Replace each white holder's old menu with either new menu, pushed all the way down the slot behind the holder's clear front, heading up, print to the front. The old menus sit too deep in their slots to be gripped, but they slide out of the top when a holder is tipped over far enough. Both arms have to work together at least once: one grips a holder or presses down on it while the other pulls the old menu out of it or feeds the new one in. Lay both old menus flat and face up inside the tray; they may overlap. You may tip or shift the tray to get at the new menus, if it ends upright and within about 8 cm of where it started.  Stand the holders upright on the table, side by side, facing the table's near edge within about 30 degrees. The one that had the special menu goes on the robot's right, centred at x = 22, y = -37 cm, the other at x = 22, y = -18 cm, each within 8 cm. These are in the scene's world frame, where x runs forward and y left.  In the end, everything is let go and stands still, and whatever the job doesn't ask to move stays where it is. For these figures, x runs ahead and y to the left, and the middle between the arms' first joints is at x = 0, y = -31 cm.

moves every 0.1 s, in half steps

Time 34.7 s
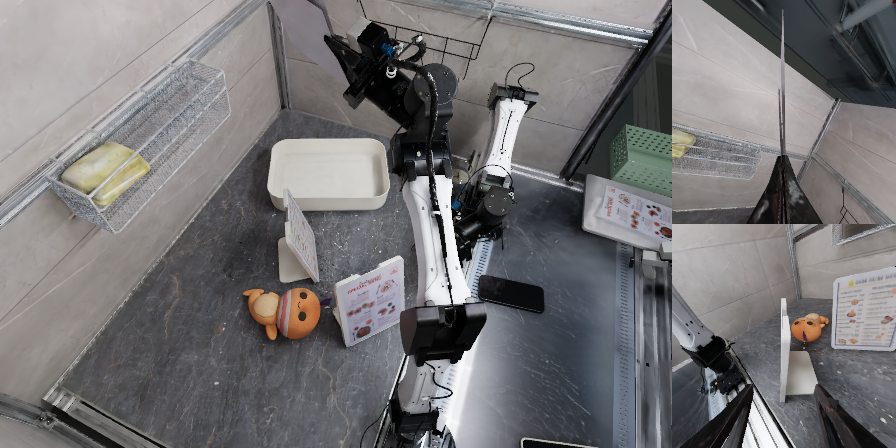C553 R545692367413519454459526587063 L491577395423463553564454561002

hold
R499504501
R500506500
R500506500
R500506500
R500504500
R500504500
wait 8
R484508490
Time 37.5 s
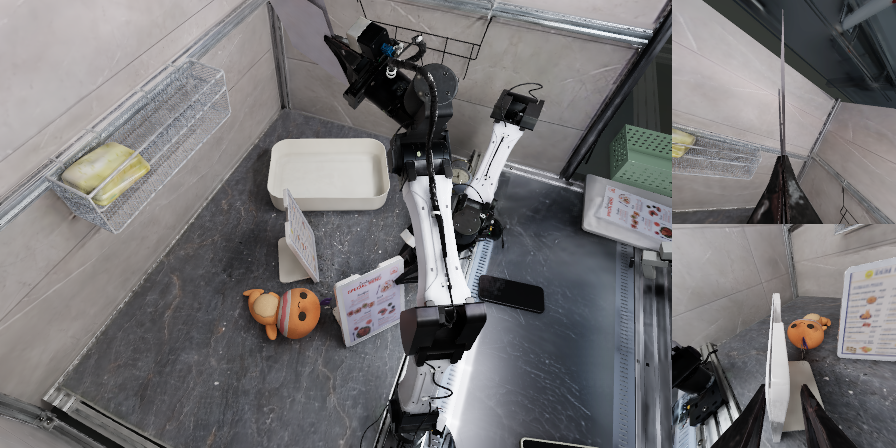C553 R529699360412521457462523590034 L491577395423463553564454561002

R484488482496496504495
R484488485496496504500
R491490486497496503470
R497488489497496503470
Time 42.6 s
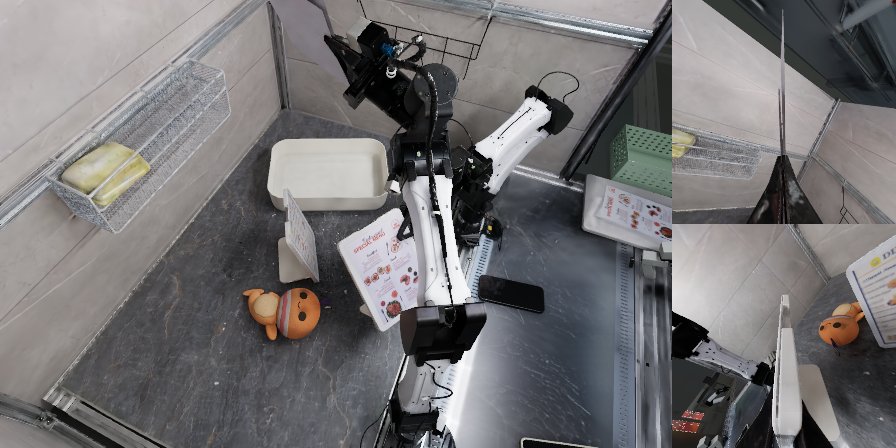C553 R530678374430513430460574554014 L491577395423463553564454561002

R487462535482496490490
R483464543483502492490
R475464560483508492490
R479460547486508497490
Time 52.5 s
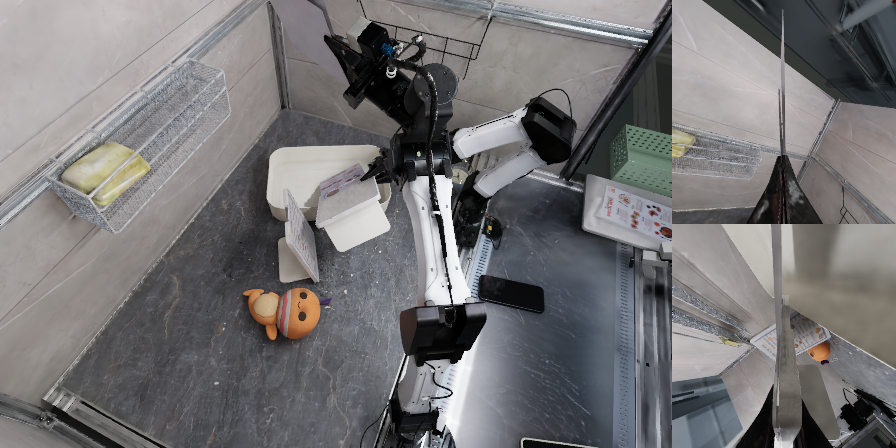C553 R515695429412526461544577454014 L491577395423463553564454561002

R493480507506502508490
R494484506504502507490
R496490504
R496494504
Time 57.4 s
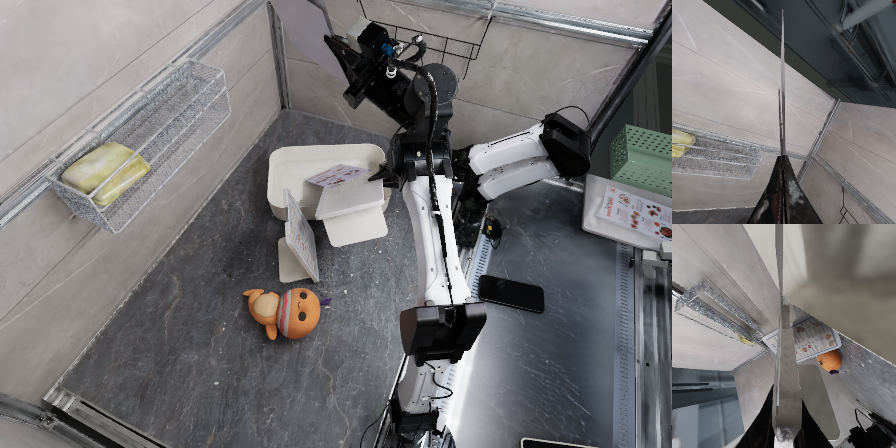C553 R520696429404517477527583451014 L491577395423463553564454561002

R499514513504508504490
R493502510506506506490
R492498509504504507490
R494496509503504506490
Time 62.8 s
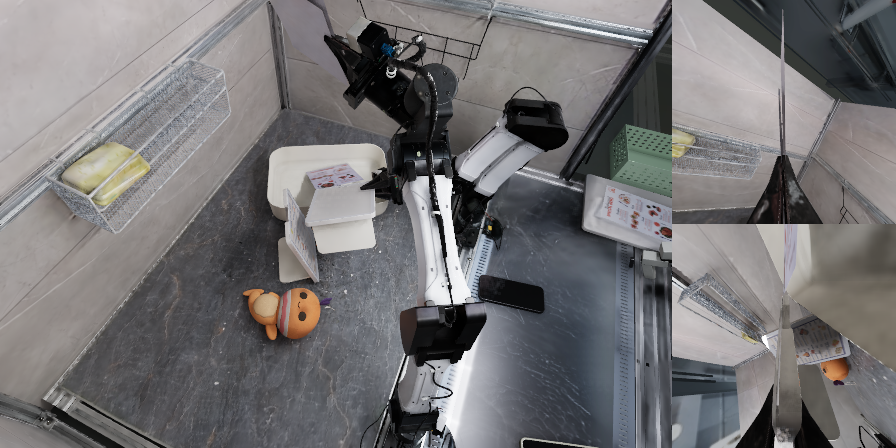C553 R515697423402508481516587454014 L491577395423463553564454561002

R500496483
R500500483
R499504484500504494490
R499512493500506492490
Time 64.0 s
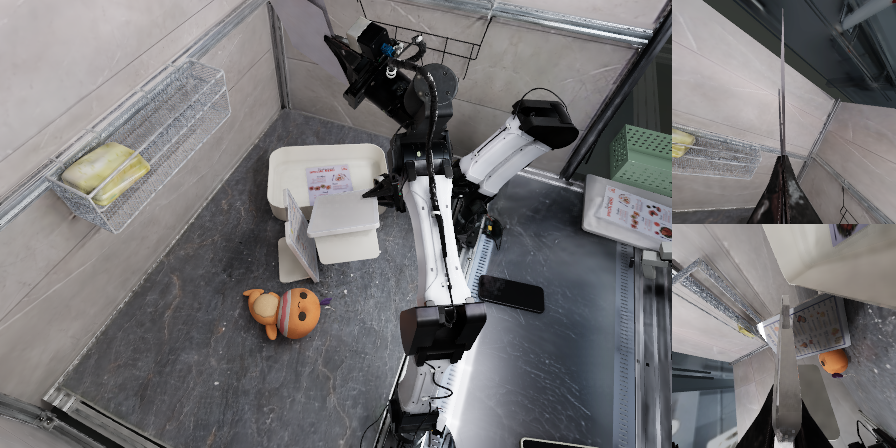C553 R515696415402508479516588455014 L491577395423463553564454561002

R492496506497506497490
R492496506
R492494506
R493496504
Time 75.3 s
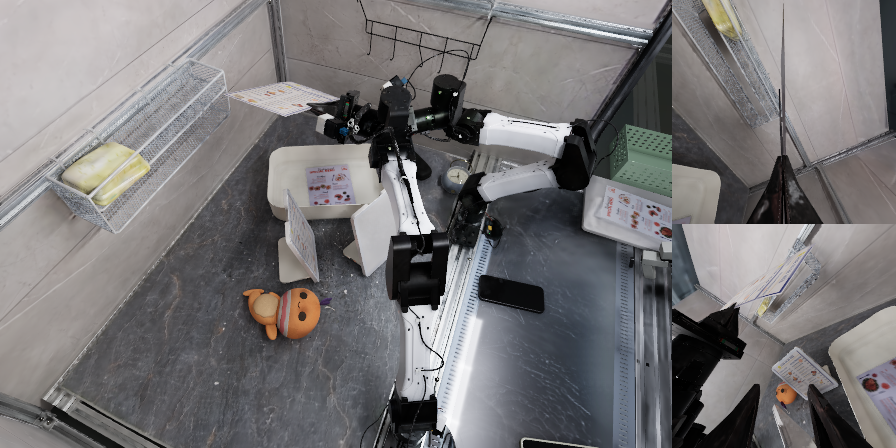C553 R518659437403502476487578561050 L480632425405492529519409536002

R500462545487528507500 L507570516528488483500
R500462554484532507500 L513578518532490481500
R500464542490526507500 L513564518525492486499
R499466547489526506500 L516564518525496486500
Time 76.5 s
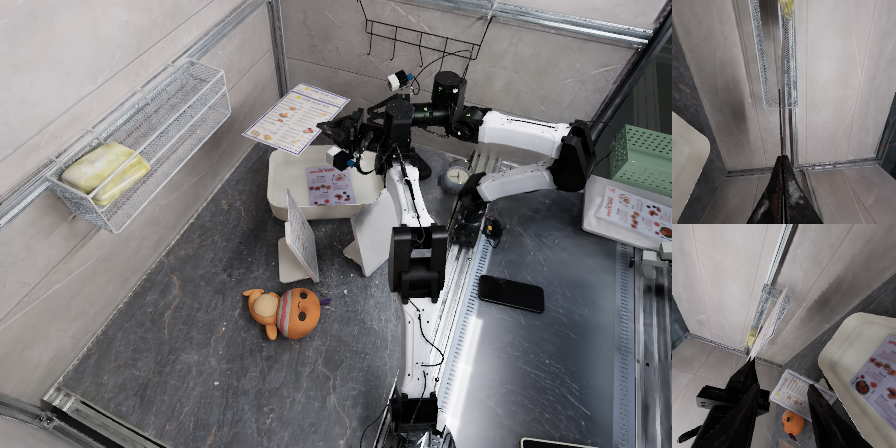C553 R518659451400503502504589545050 L484651431404499527502400505002

R496466533501514510500 L511544511503502494500
R496464533503514511500 L513546513
R494462531506514511500 L511542511501502496500
R496460524507510513500 L509536511
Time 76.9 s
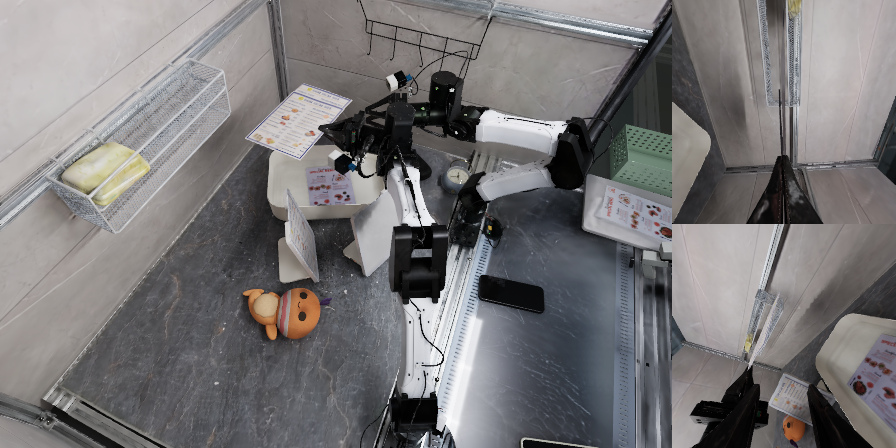C553 R517660454400505506508591541050 L485653431404500527500400501002

R497456520509508511500 L507534510
R499456516510508513500 L506530508
R497456514510506513500 L506530508
R499458513509506511500 L506530508494502500500
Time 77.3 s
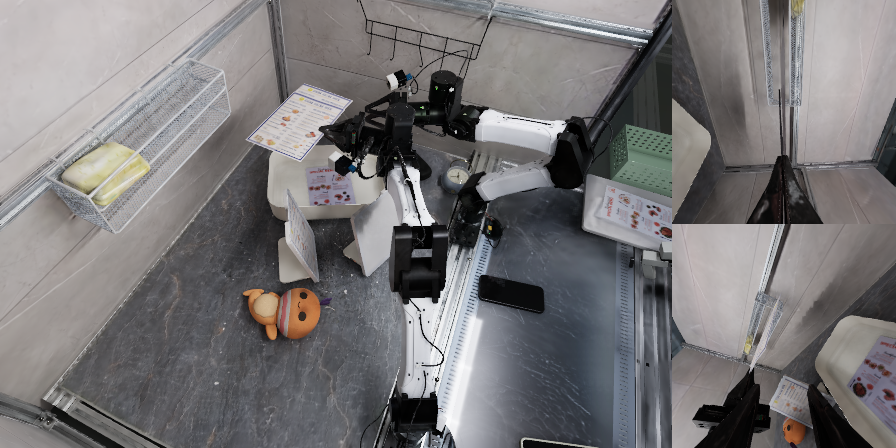C553 R517660455400505507507591541050 L486655432404501528499400500002

R499460513509506511500 L506526508
R500464511507506510500 L504518507
R500476508506504508500 L503504503
R500488506 L500496500
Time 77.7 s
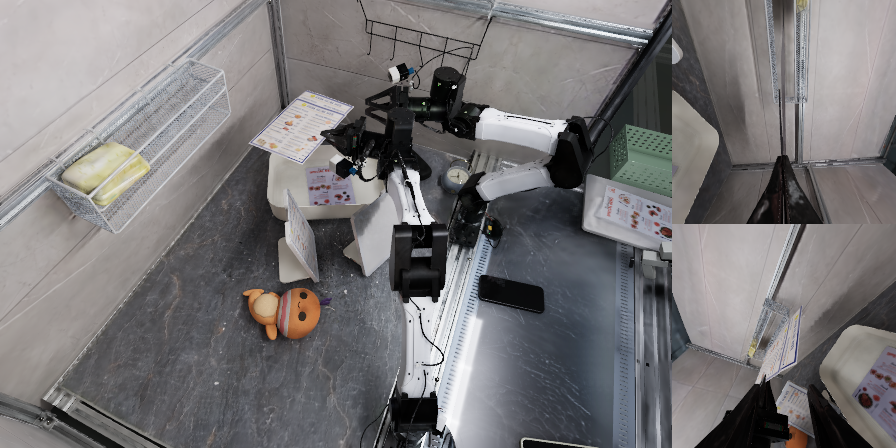C553 R516655456400500510504590544050 L486658433404502528499400503002

L499492499
L499494499
L499494499
L499494499
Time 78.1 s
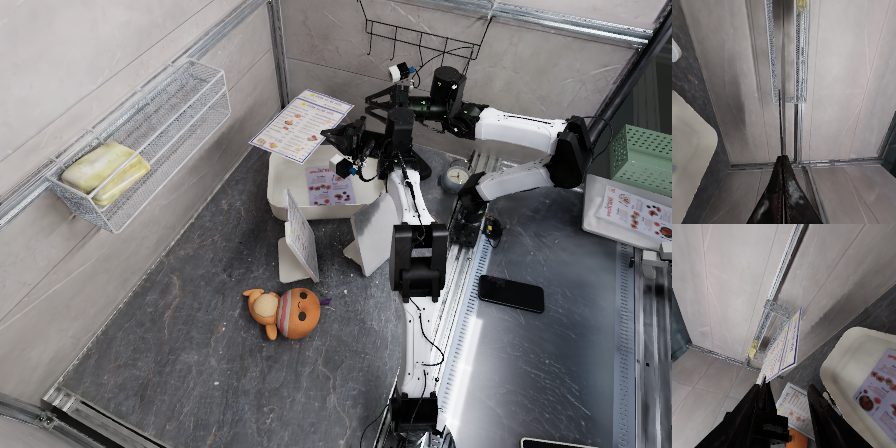C553 R516655457401499510504590544050 L486658433404501529499400503002

L499496499
L499496499
L499496499
L499496499
L499496499
L499496499
L499496499
L499496499
L500496497
L500496497
L500496497
hold
R496506499492500500500
R492506497482500501500
R484510499469502503500
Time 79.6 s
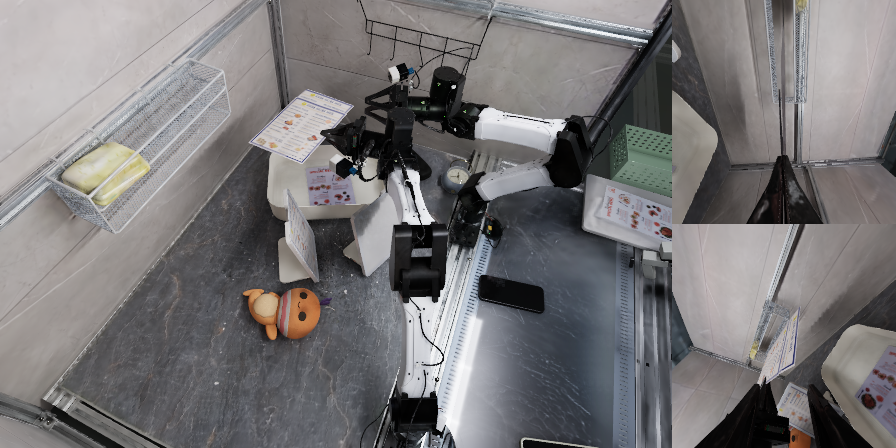C553 R516655457401500510504592540050 L486658433404501529499400503002

R482512499460504506500
R479510499455504509500
R479510502451506510500
R480516503451506510495 L499496499
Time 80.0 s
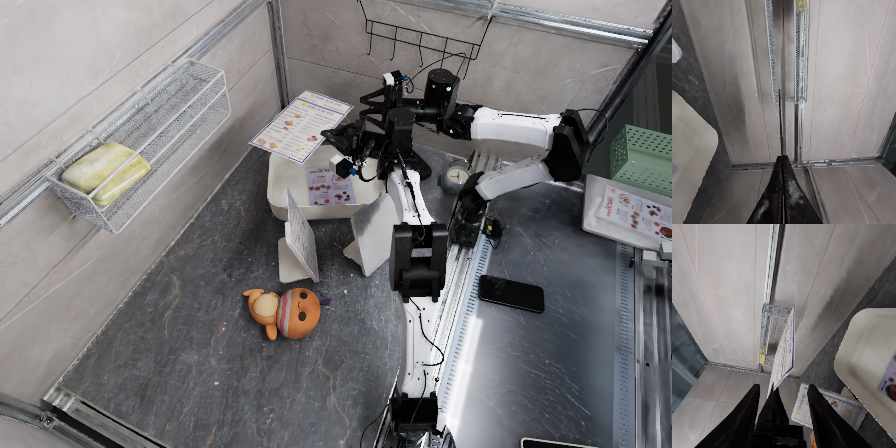C553 R513656456401499511501598519049 L486658433404502529499400503002

R480520503448508510495 L499496499
R470520504459506507489 L500496497
R462516507469506506491 L501496499
R470512507482504504495 L501496499
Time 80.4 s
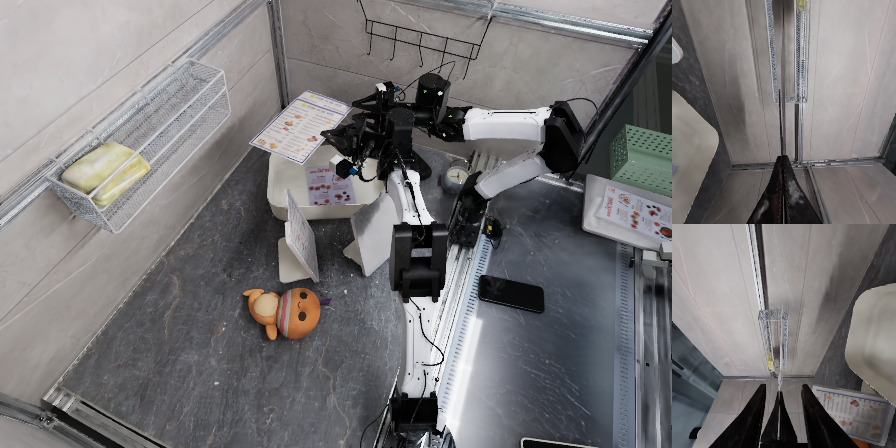C553 R507659457401501513500600499037 L486659433404502528499400503002

R473498507492504506489 L499494499
R476484504499504507490 L499494499
R472482503501502507494 L499494499
R473484502503502506500 L501494499
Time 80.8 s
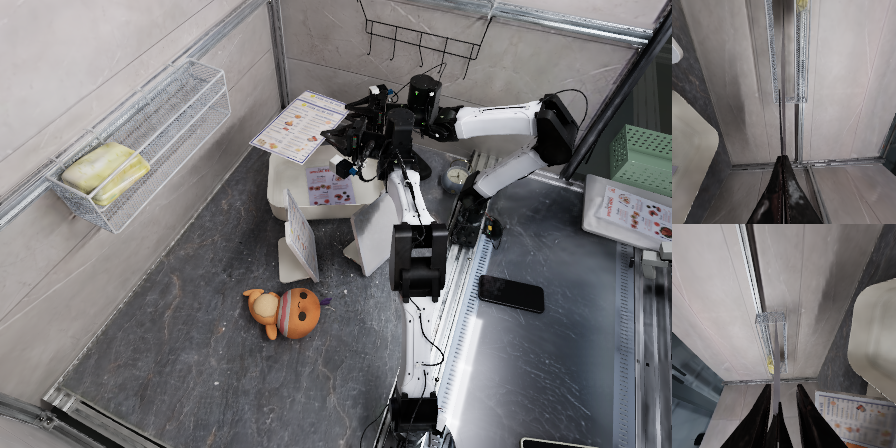C553 R504660457401501514500600496027 L486659433404502528499400503002

R482486501503502506500 L501494499
R484486501503502506494 L501494499
R484486501503502506494 L499494499
R480488500 L499494499
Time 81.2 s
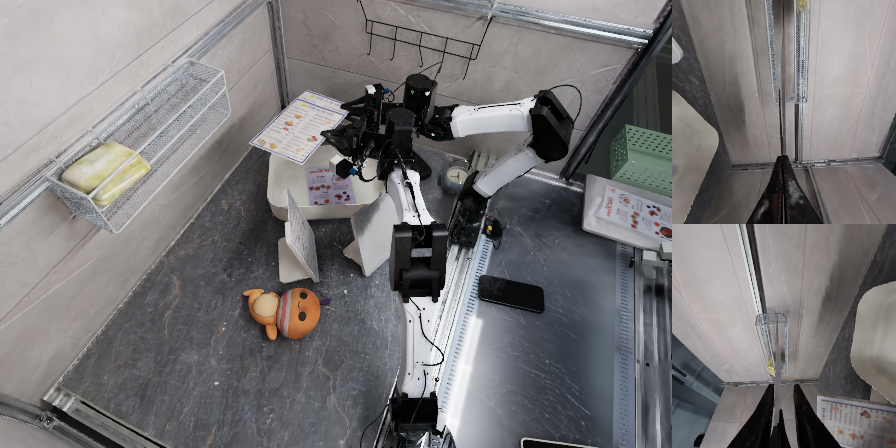C553 R501659458401500515500600496021 L486659433404502529499400503002

R480490500 L499494499
R486490500501500504479 L501494499
R493490499501502504479 L500496500
R496494499503500503494 L500494500
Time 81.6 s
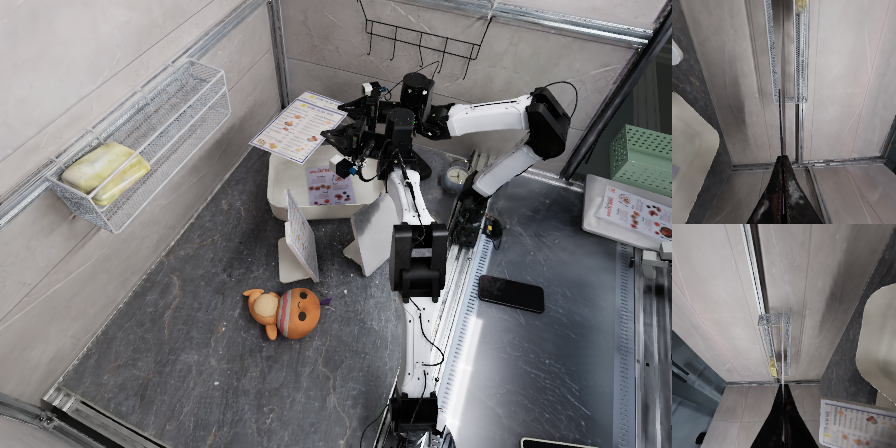C553 R499658458401498515498600496001 L486658433404502528499400504002

R496502499 L500496500
R497502497 L500496500
R497502497 L500496500
R497502497 L500494500
L500496500
L500496500
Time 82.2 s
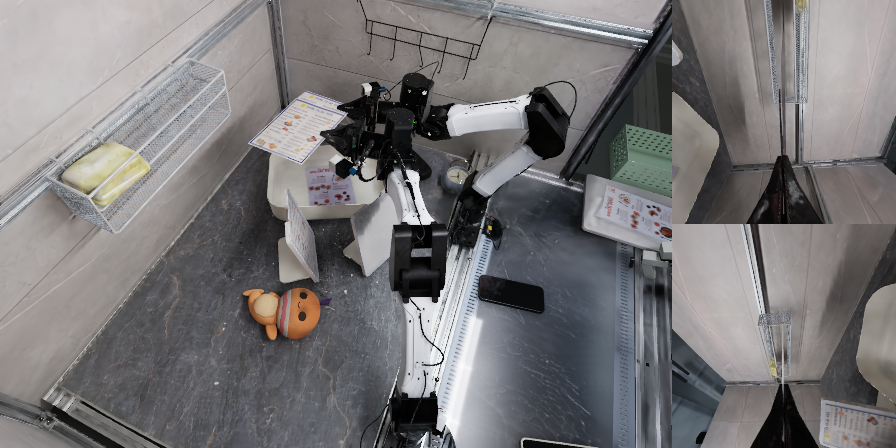C553 R499658458401498515497600496000 L486658433404502528499400504002

L501496501
L503496500
L503496500
L503496500
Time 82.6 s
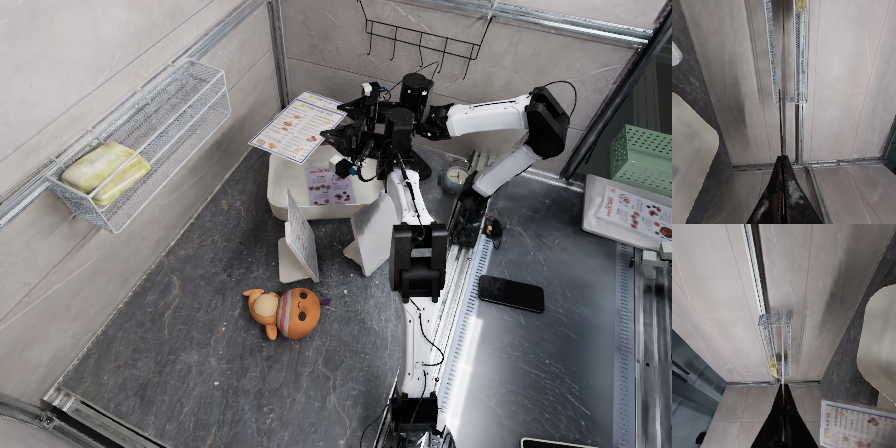C553 R499658458401498515497600497000 L486658433404502528499400504002

L503496500
L503496500
L503496500
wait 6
R500504500
R500504500
R500504500
R500504500
R500504500
R500504500
R500504500
R500504500
R500504500
R500504500 L501498501500500500540
R501504501 L501498501500500500540
L500502500499500499531
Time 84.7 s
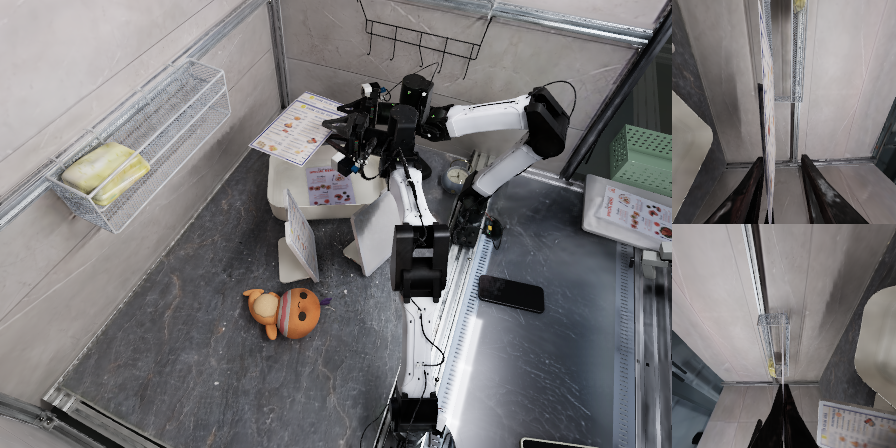C553 R499659458401498515498600498000 L488655433404501529499400499041

R500496500 L490518499493498499507
L486526500490496499500
R499496501 L487526501489498500500
R499494501 L492524503489498500500
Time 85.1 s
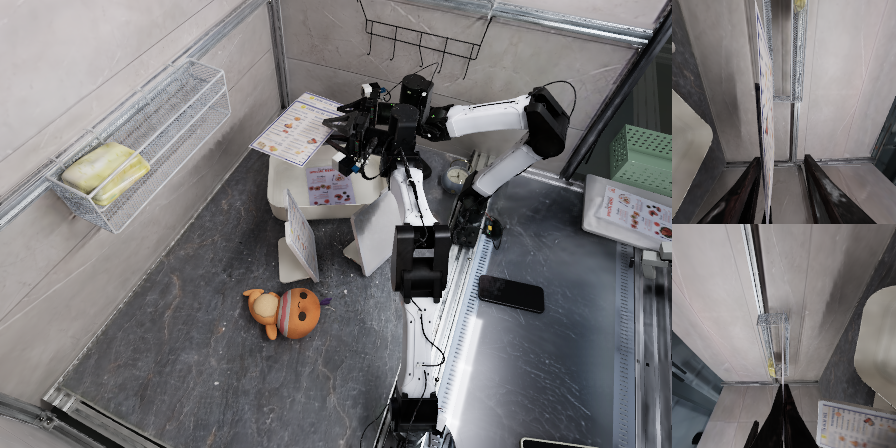C553 R499659458401498515498600498000 L488655433404501529499400499046

R500494500 L494520503492498500500
R500494500 L486520492493498501500
R500492500 L480518480
R500492500 L467516462
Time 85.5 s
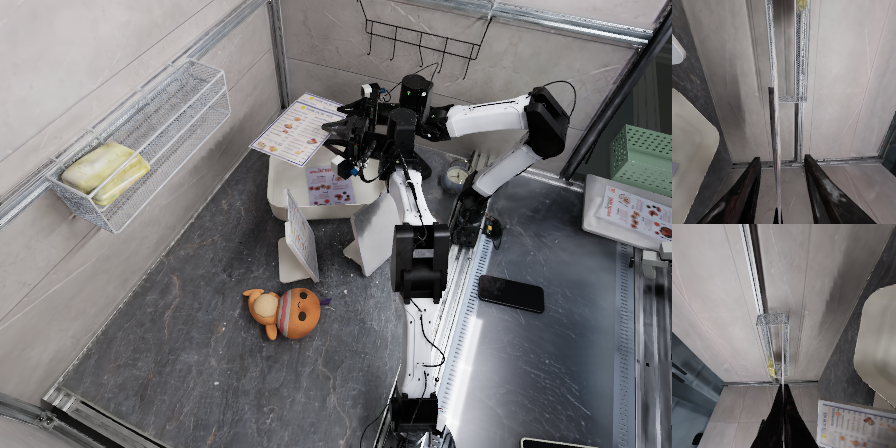C553 R499659458401499515498600497001 L487659432404503529499400504046

R500492500 L459498448
R500492500 L454480441506500500500
R500492500 L456472442510500501500
R500492500 L469478461510500501500
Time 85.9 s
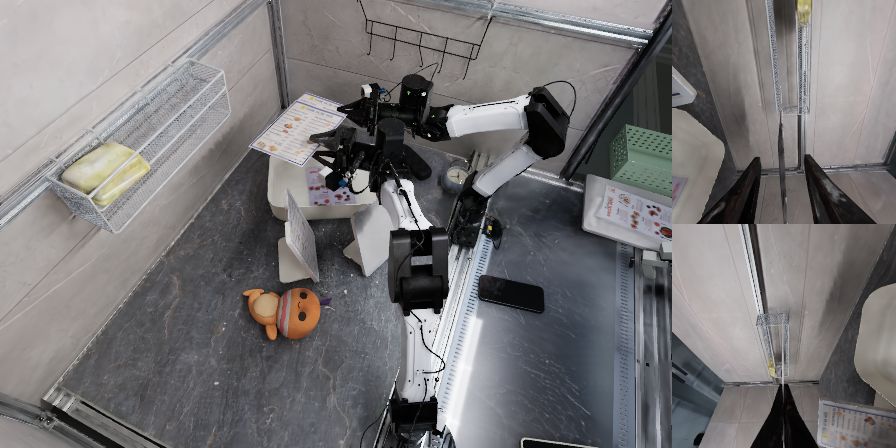C553 R499659458401499515498600497001 L480659423404503528498400505046

R500494500 L474490472507502501494
R500494500 L477502480504502501494
L477506477
L476498476
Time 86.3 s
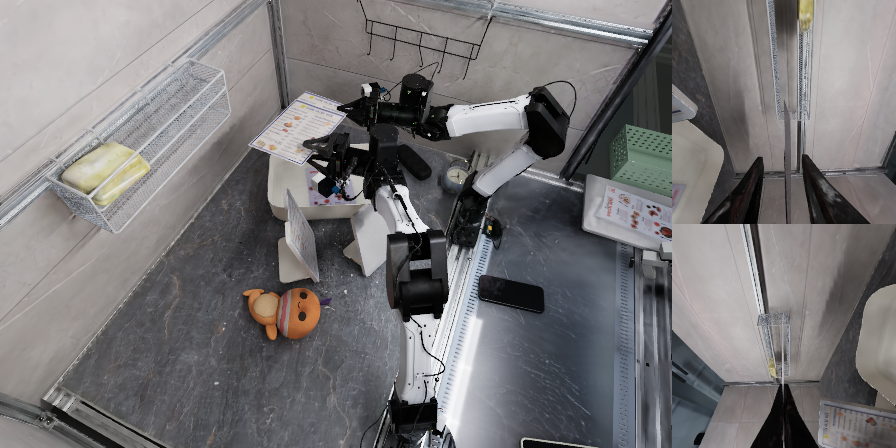C553 R499658458401498515498600497001 L477659420404503528498400504041

L482492482
L486488483
L486492483
L484496482
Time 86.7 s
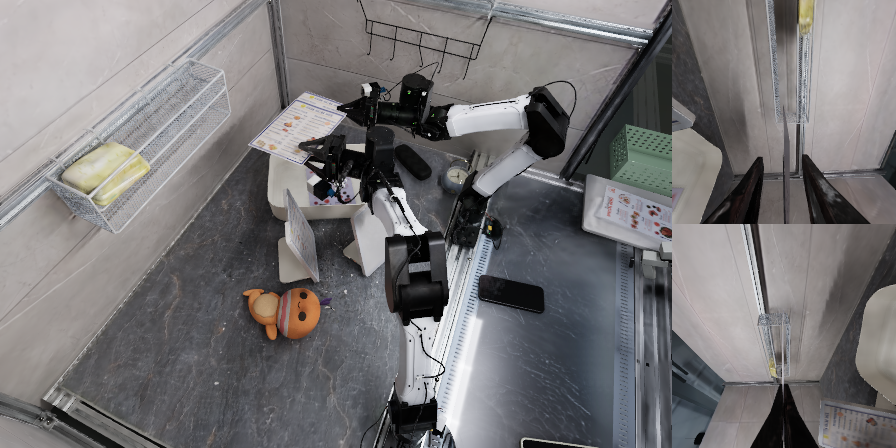C553 R499658458401498515498600497001 L474659418404503529498400503041

L483496480
L486496483
L490494487501500501490
L494494492501500501490
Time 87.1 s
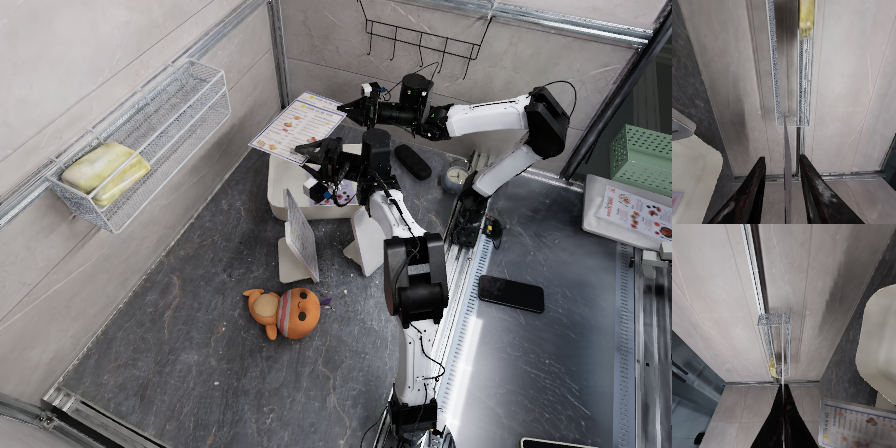C553 R499658458401498515498600497001 L473659416404503529498400503034

L496496493501500501494
L496496493
L496496493
L496496493
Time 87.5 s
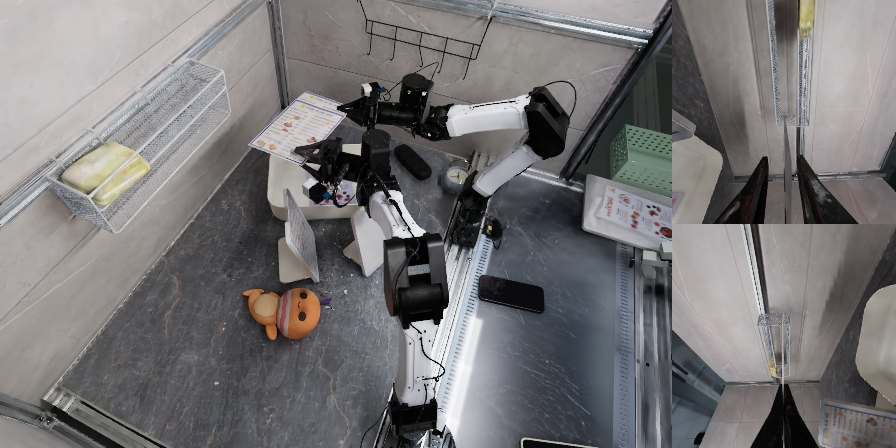C553 R499658458401498515498600497001 L472659416404503529498400503031

L499496496501500501470
L500498497500500500470
L500498500500500500489
hold
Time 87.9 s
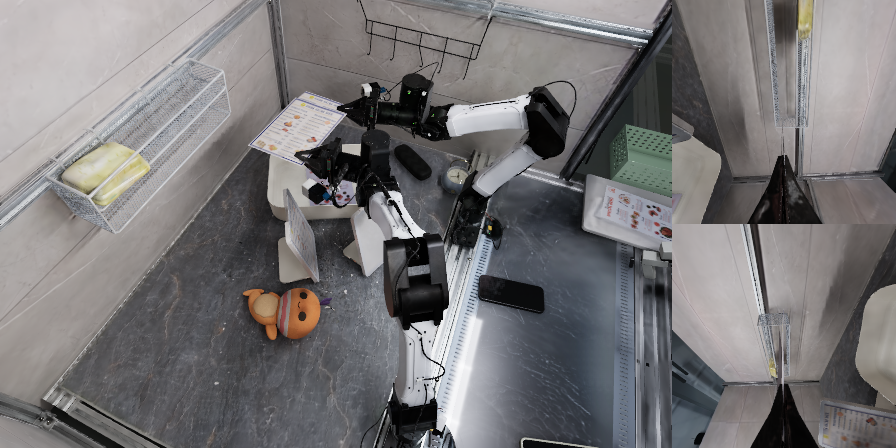C553 R499658458401498515498600497000 L472658415404502529499400503001

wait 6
L500484500
L500466500
R501502504 L493442487507504504500
R504506507 L486418472514510508500
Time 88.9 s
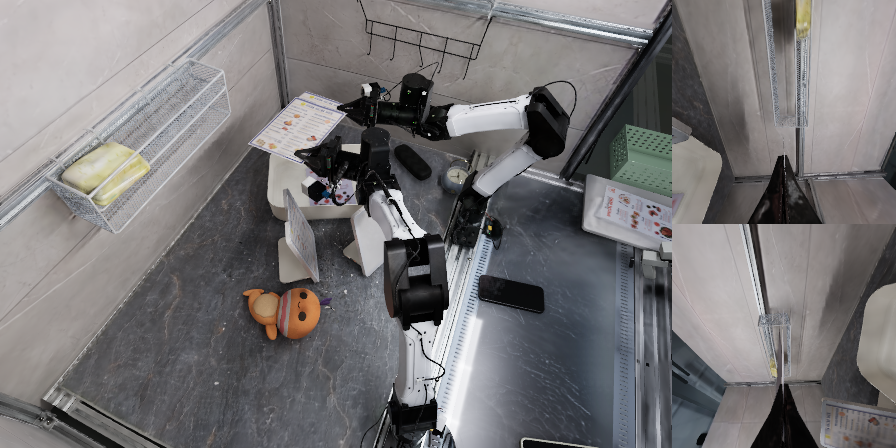C553 R499658458401498515497600495000 L472657415405503530499400505001

R503510508 L483410466520512511500
R507492504513492499500 L460396438531512514500
R511476503524486496500 L436386414541508518500
R511486506524490493500 L439398420540502514500
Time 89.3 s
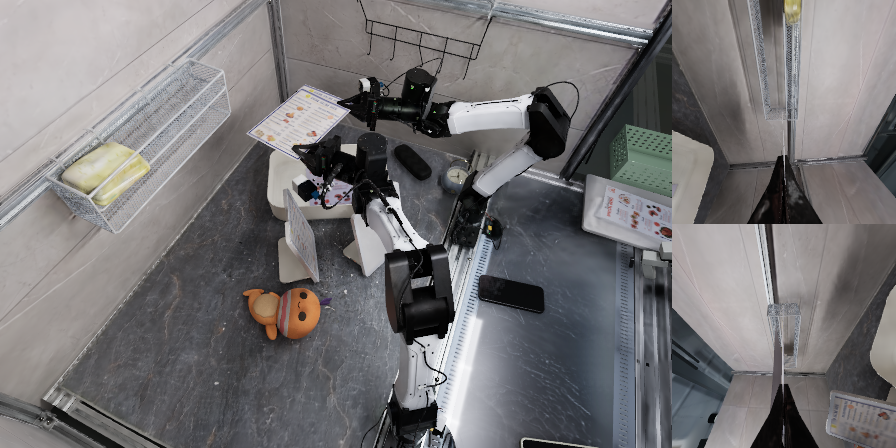C553 R499652455401493507492600497000 L471651413409499542502400501001

R516488513527494493500 L432396407540492514500
R517498525527500490500 L423402396538482513500
R513514532524506487500 L426418399535476510500
R513506538527508490500 L417410382535472510500
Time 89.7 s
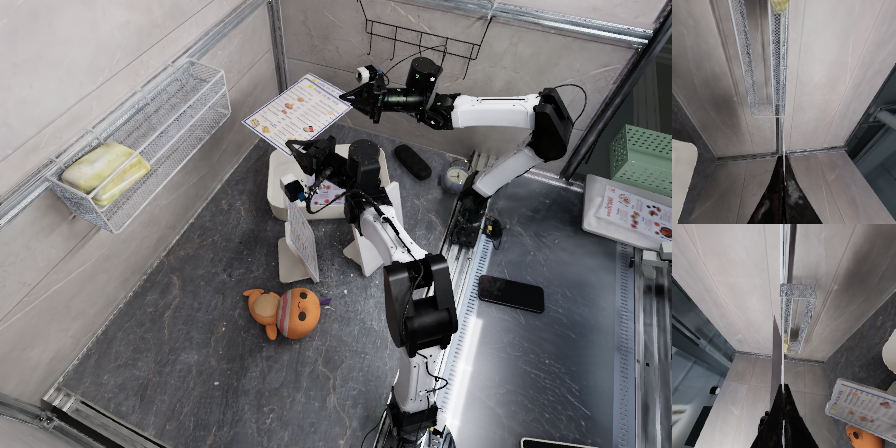C553 R500644449401489491488599507000 L469645411415491552506400493001

R512520548520516489500 L420418387533468507500
R510528552517520489500 L423424390531464506500
R509534559514524489500 L426428393530460504500
R506538562511526489500 L427434394530458501500
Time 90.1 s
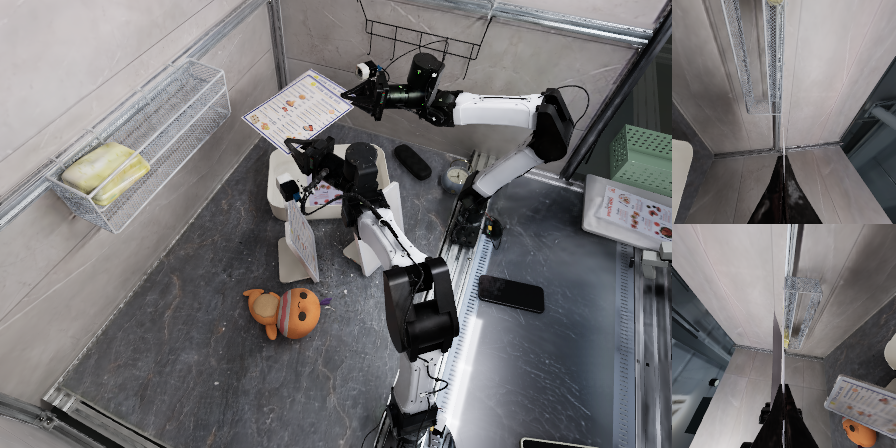C553 R501642448401489487488599510000 L468643410417489555507401491001

R506538562511526489500 L426434393530456501500
R506538562511526489500 L425432391530456501500
R505538561511526489500 L425432391530456501500
R505538561511526489500 L425434391530456501500
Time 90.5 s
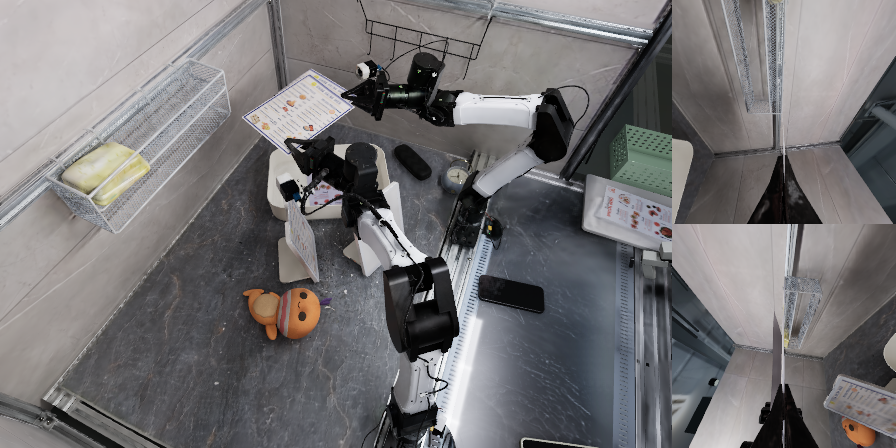C553 R501642448401489487488599510000 L468643410418489556507401491001

R505538561511528489500 L425434391530456501500
R505538561511528489500 L425434391530456501500
R505538561511528489500 L425432391530456501500
R505538561511528489500 L425432391530454501500
R505538561511528489500 L425432391530454501500
R500500500500500500500 L500500500500500500500
hold
L494498494
R501502504 L493496493
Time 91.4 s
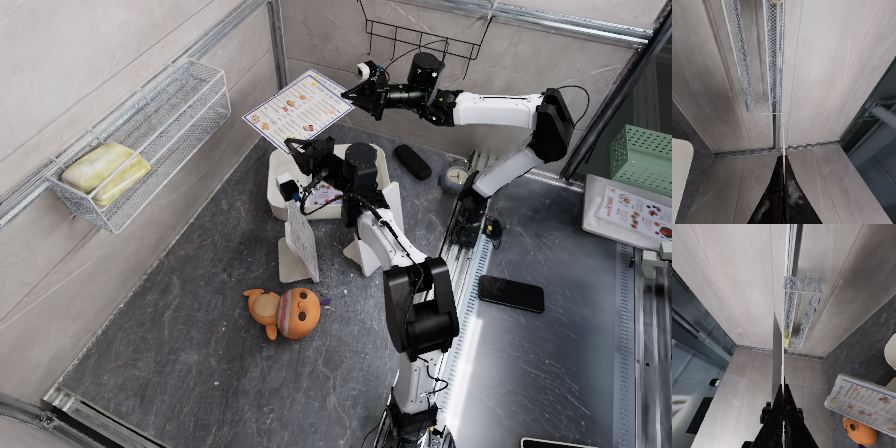C553 R501642448401489487488599509000 L468643410418489556507401491001

R501502504 L491496492
R500502506503502500509 L493496493
R501502504 L493496493
R500502503 L493496493
R500502503 L493496493
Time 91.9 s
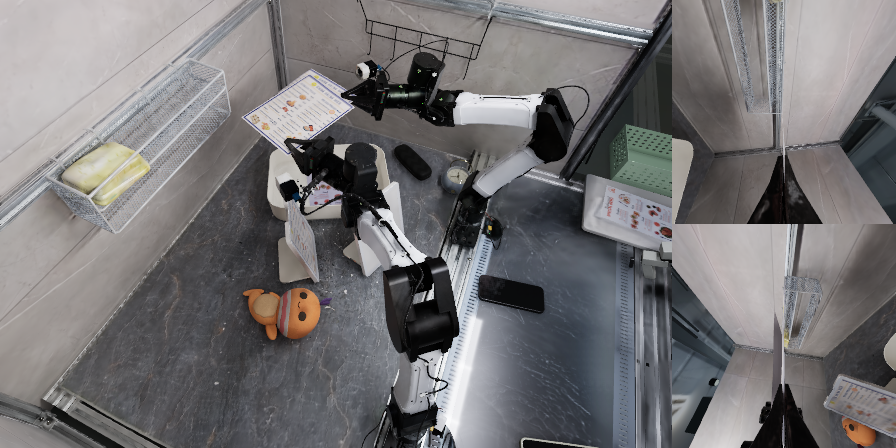C553 R501642448401489487488599510001 L468643410418489556507401491001

R501502504 L494496494
R499502504500510500500 L494496494
R499502504499518501500 L494496494
R497502506497532503500 L494498494
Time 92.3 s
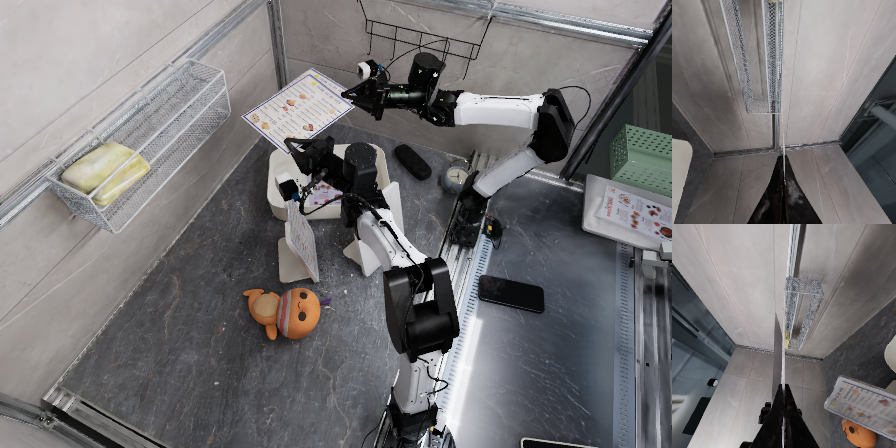C553 R501641448401488489487598511001 L468643410418489556507401490001

R497506511494544503500 L496500496
R497514517493552501500 L497506500
R497518520492554500500 L500508503
R497518523492550500500 L501508504
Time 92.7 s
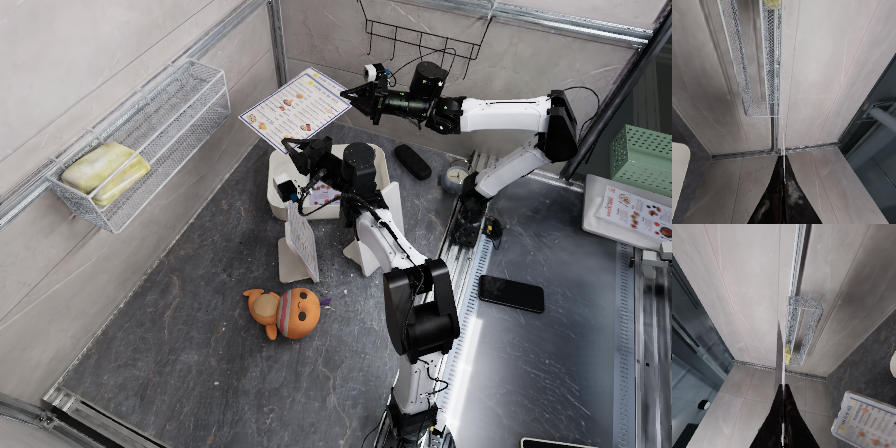C553 R500640447402485509486598512001 L467642409417489554507401490001

R500518523492546500500 L503508506
R502518521493534499500 L504508507
R504520521494524497500 L506508508
R504520518496516499500 L506508508
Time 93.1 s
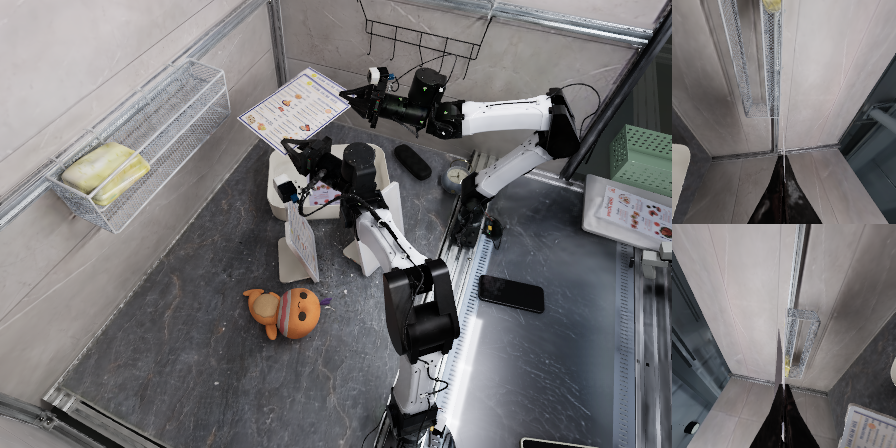C553 R500640447403485520487598513001 L467642409416489554507401490001

R503520517496512499500 L506506508
R501518516496512499500 L504506507
R501518516494512497500 L504506507
R501516516494510497500 L504506507
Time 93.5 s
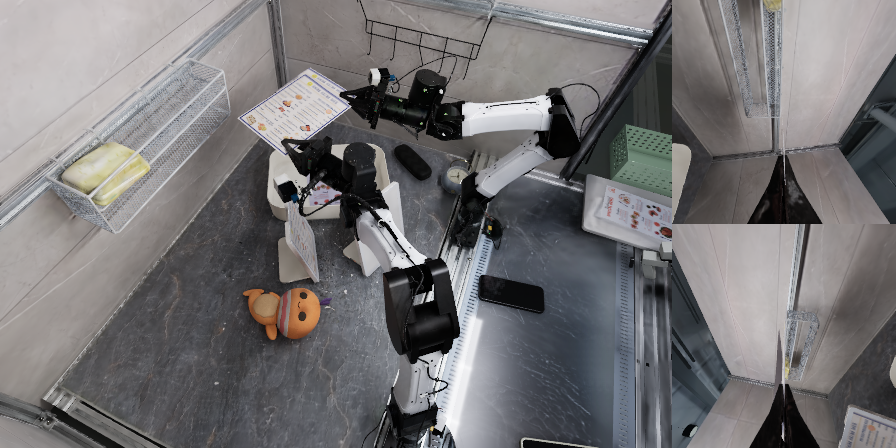C553 R500640447404484522487598513001 L467642409416489554507401490001

R501514513496508499500 L503504506
R500510511496506499500
R501506510
R501502507 L503496500
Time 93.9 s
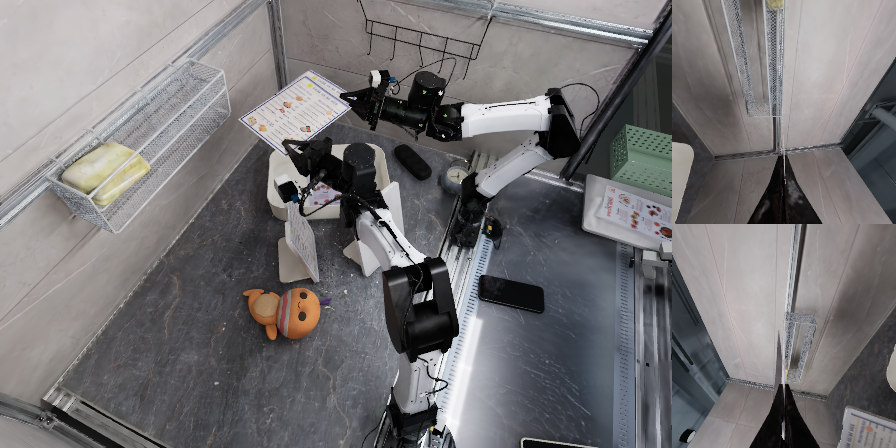C553 R500642448404485524488599512001 L467643409417490554507401491001

R501502507 L503496500
R500502506 L501496499
R500502506 L501496499
R500502503 L500496497
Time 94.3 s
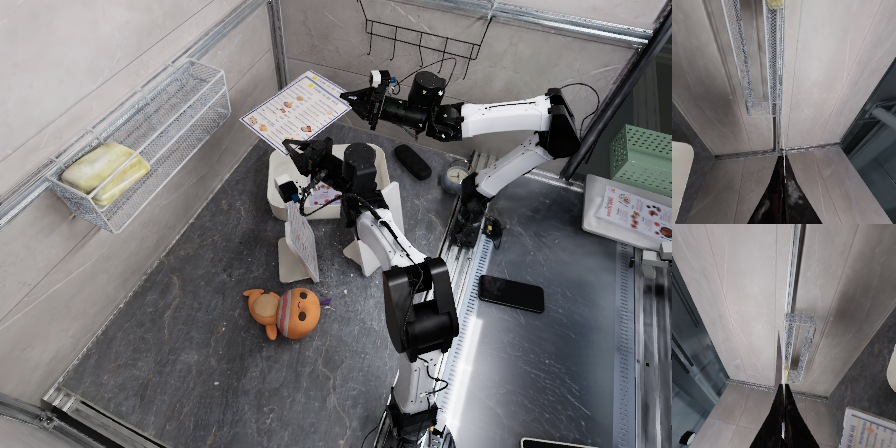C553 R500642448404485525488599512001 L467643410417490554507401491001

L499496499
L499496499
L499496499
L499496499
L499496499
L499496499
L499496499
L499496499
L499496499
L499496499
R500502500497500494490 L499498499499500496500
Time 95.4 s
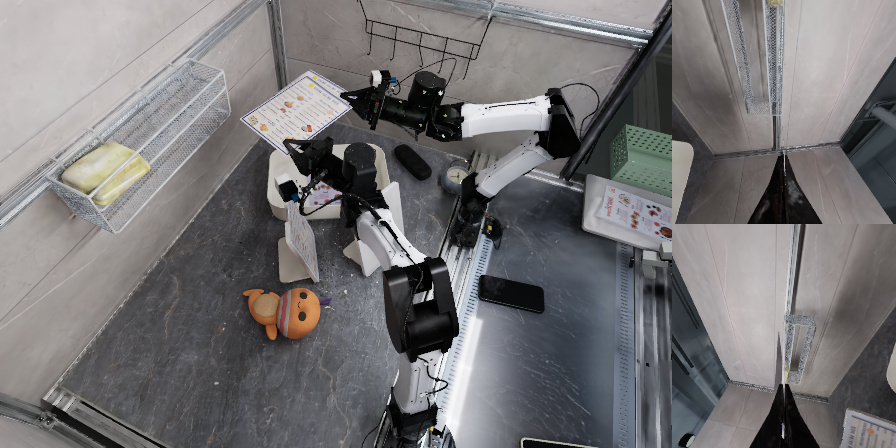C553 R500642449404486526488599511001 L468643410417490555507401491001

R500502500493500490499 L499498499494500492500
R500502500491500486500 L499498499491498486500
R499496499493500484500 L499492496490498484500
R500496497497498489500 L500494494491498489530
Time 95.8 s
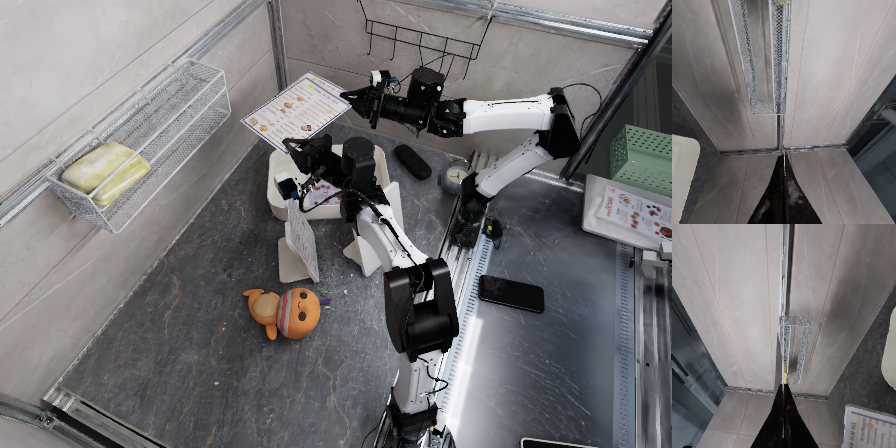C553 R500642449404491528493600506000 L467644411417495556502400494001

R500500494500496492500 L501496490494498492530
R499502487500492494500 L501496490496498496519
R493490470501484499500 L504496493
R493484465503482503500 L504494496
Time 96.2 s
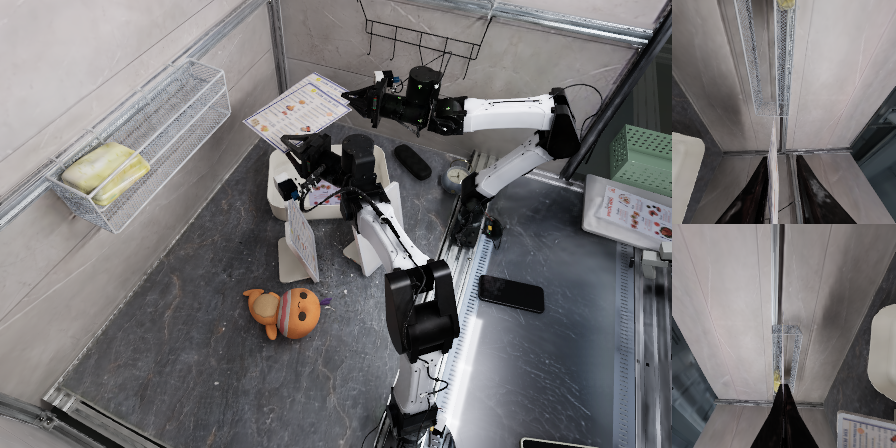C553 R501645453406497535499600505001 L467644410416499554499400496030

R494478466503482506500 L504492496
R494478469503484506500 L504492496500512500500
R496482473503486506500 L503496497501522501500
R497484480501488504500 L501502496500538503500
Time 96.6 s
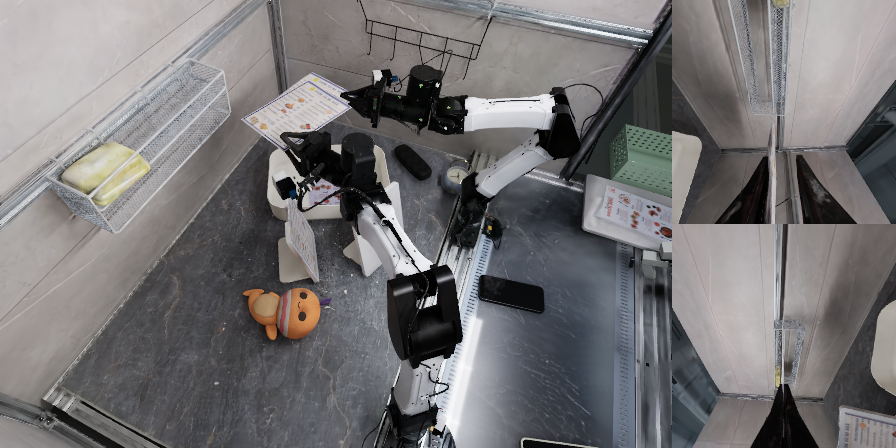C553 R501643451405497531498600505001 L467641409417498556499400495030

R499492487501492504500 L500518497497548503500
R500494494 L506524506497558503500
R500494500 L513522513500564503500
R501496501 L520520517500562503500
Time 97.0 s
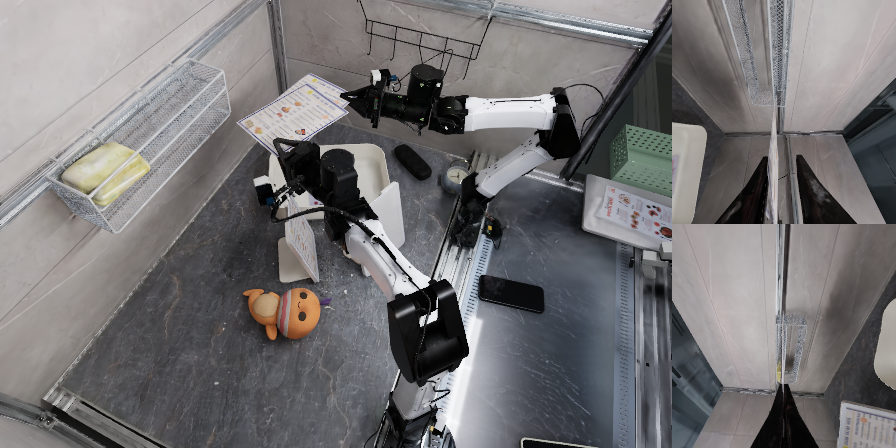C553 R500642449404495527497600506001 L464642405432498574498400496030

L526518517500558503500
R501500504 L528516517500542503495
R501502504 L528514517501530501495
R500504503 L523514514501518501500
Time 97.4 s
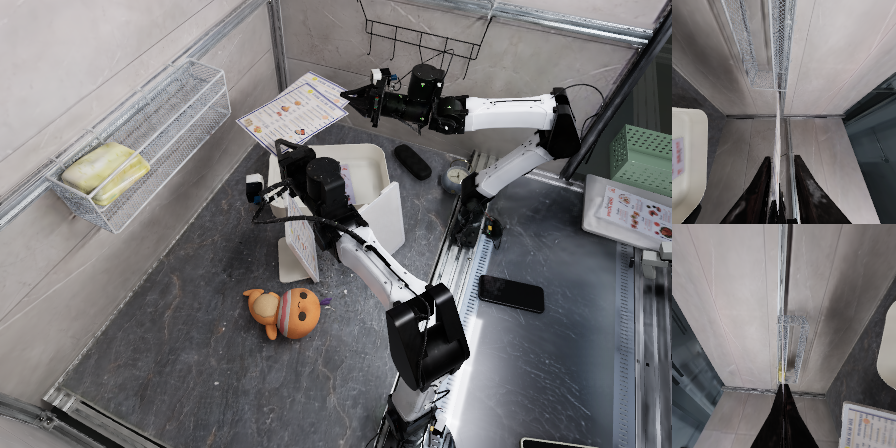C553 R500641449404494527495600506001 L465642406446498584497400497025

R500506503 L516514510501512501500
R500506503 L510514507501508501500
R500506503 L509514506501506501500
R499506501 L504512504501504501475
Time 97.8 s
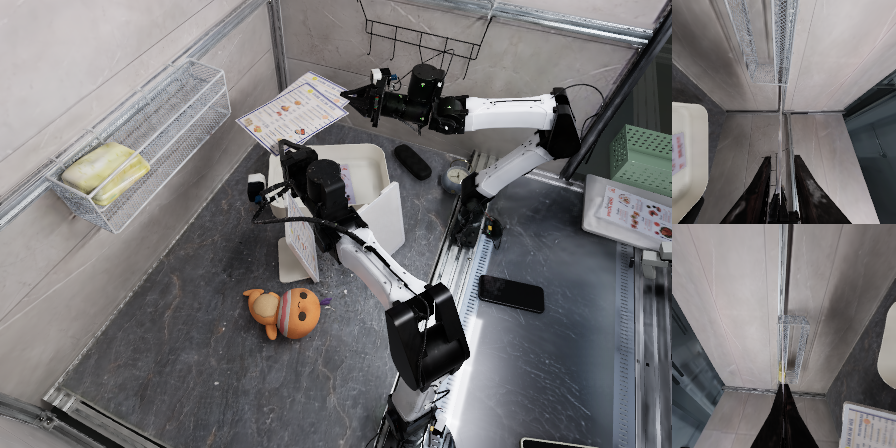C553 R500641449404494527495600506001 L467643407449498586497400496017

R499506501 L503504503501502501475
R500506500 L500502503501500501492
R500506500 L499504501
R500506500 L499506501
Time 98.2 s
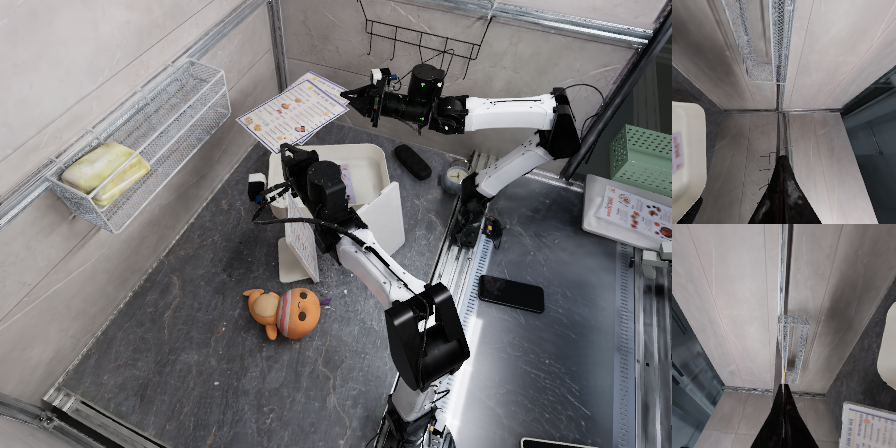C553 R500641449404494527495600506000 L467643407450496587498400495000

R500506500 L499506501
R499506499 L499506501
L499506501
L499506501
